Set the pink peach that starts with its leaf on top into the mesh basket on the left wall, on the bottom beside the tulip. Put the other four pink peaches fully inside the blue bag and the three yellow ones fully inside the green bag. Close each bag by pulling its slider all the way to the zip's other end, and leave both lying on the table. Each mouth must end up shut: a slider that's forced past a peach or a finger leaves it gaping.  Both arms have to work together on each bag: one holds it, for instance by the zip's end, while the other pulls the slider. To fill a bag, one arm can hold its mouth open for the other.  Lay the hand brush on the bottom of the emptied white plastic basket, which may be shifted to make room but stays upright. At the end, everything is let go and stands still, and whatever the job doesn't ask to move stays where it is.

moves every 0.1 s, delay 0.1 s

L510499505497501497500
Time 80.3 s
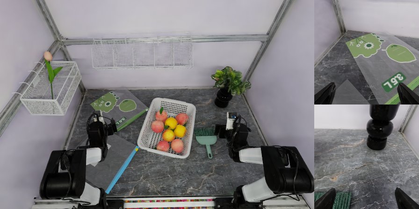C550 R591694381506540591600495496091 L425689382481536591598501520091

L521498509494502495500
L539495519490503489500
L551492525487504486500
L559494525482502484500
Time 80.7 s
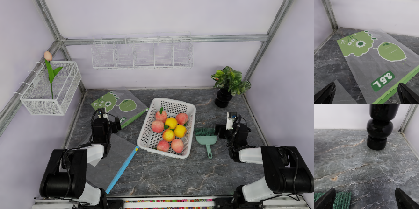C550 R591694381506540591600495496091 L436685388490542590599494514091

L563503520476501484500
L566510512471499485500
L565512506469498486500
L565511498468496489500
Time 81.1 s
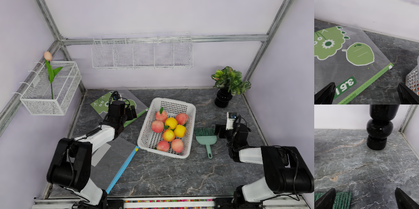C550 R591694381506540591600495496091 L457681397502556583598482509091

L564510493468495492500
L564509487468494495500
L562508483468494498500
L555508478469493501500
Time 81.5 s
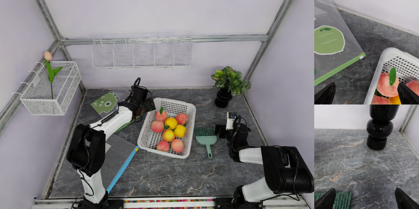C550 R591694381506540591600495496091 L487679401512576564595473514091

L548508474470492504500
L533510472474493506500
L520511473478493507500
L502513476483494507500
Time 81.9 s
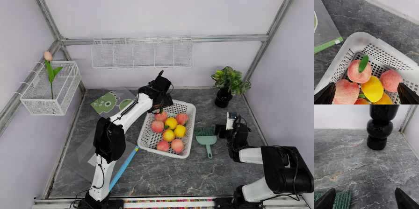C550 R591694381506540591600495496091 L504677399512586551594475521091

L493511481488495506500
L489509485491497505500
L491506490494498504500
L494504494496498503500
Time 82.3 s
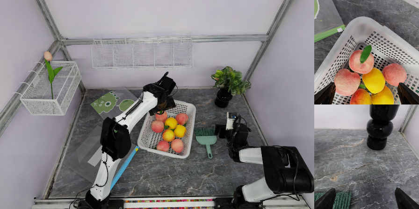C550 R591694381506540591600495496091 L505679395507590542594481526091

L496503496497499502500
L497502498
L497503499
L498502499
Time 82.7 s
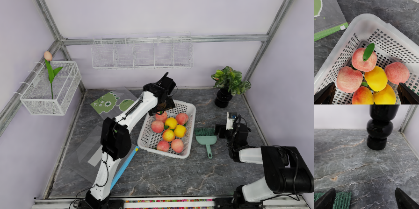C550 R591694381506540591600495496091 L504679393505592540595483528091

hold
hold
hold
L500512503501505500500
L500524504501511500500
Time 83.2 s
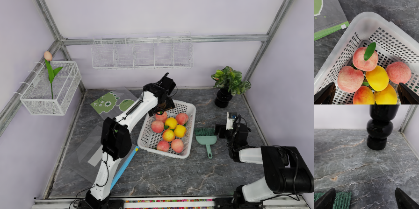C550 R591694381506540591600495496091 L504680393505592539595483528091

L502540508501516500500
L503541514502519498500
L508532523505515496500
L511530526506510496500
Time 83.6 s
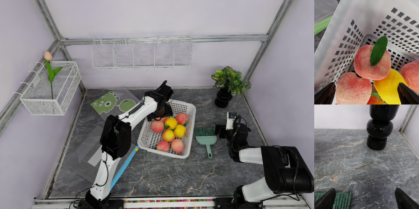C550 R591694381506540591600495496091 L503695394508593535598486515091

L511532523505506497500
L507535518502504498500
L502525511501503499500
L499515507
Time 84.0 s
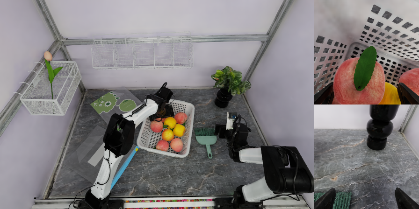C550 R591694381506540591600495496091 L506703399512592537598483511091

L497507504
L496507502
L496507502
L496507502
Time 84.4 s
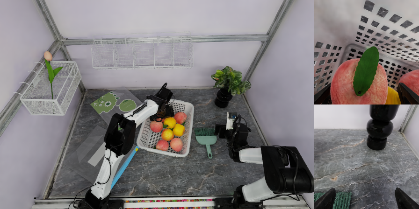C550 R591694381506540591600495496091 L507704400513592538598482510091

L496506501
L497505500
L497504499
L498504498
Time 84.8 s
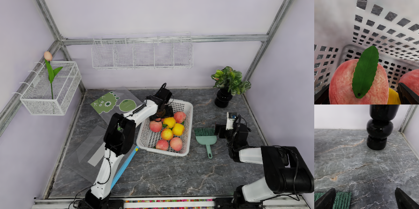C550 R591694381506540591600495496091 L506705401513591539598482509091

L499503498
L499502498
L499502498
L499502498
L499502498
L499502498
L499502498
L499502499
hold
R500500500500500500460 L500501499500500500460
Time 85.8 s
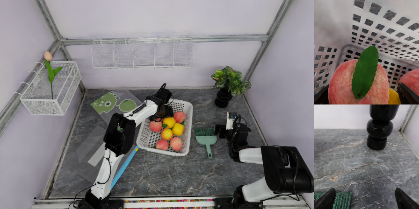C550 R591694381506540591600495496091 L506705401513591539598482509091

R500500500500500500460 L500501499500500500460
R500500500500500500477 L501500499500500500474
L503499498500500500478
L503499499500500500478
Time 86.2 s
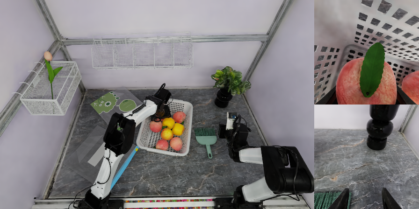C550 R591694381506540591600495496051 L505706401513592538598483509068

L503498499500500500478
L502498500
L502497501
L501497501
L500486496
L498475492
L496456485
L494437479
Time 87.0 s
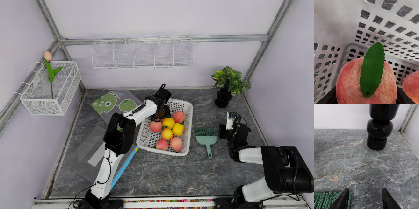C550 R591694381506540591600495496051 L505706400512592537598483511068

L491415480503501499490
L491398486506501497490
L477394491511501498490
L459403488514502500490
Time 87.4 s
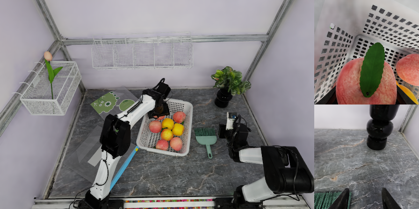C550 R591694381506540591600495496051 L502686395511593535598484511068

L443417484515502502490
L432426488516502504490
R490498502494499504500 L431431490517503505490
R481496504489499507500 L434434490518504506490
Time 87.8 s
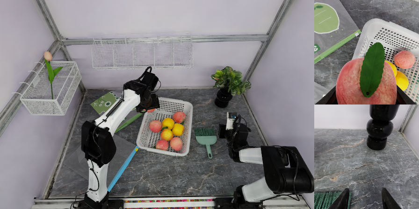C550 R591694381506542591600495496051 L483665390509590544598485510068

R463488507479498513500 L436436485518504508490
R451481508473499518500 L437435483518504509490
R443480499463501519500 L437434480518504510490
R440489484454503519500 L437436478518504511490
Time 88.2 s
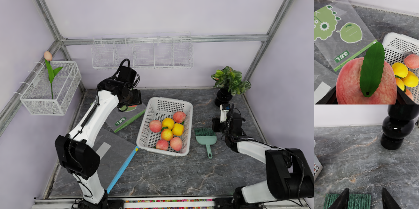C550 R576685388493556582600509502051 L462650385504584554599490508068

R439494467446507514500 L437439474517504513490
R440499454441509510500 L438440471516503515490
R448498441441511503500 L439441468516503517490
R457492434444512498500 L441441466515503517490
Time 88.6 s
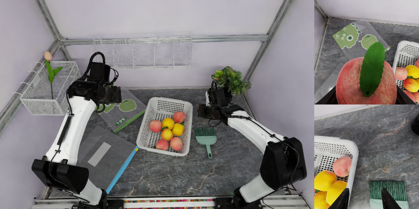C550 R552675387484584552597522494051 L442635378495577563600500508068

R474493436453512494500 L441439464515503519490
R485494442461511493500 L443436462515502520490
R500501452471509493500 L450437462514503520490
R506503466481506495500 L456439462514504520490
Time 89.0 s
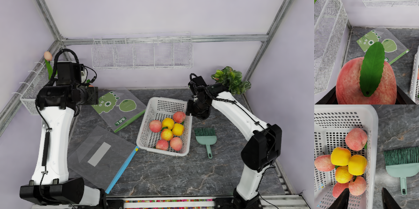C550 R542671375489597521597515481051 L421622368480570569598516513068

R508503476488504496500 L468449469512504517490
R505501485492503498500 L478458475510505515490
R503500490495502498500 L492467485509506511490
R502499492496501499500 L500474491508506507490
